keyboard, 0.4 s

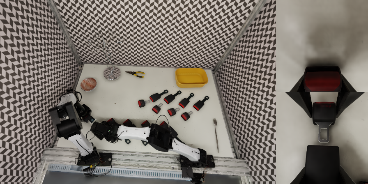R -257 953 306, -55 74 40, 58 -1 81, 49. L -349 950 379, 15 98 -9, 62 -2 78, 50. Camera 971, 0 85 53, 100 0 0

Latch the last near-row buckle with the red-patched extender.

R> x15 L> d7 r1 s5 x16
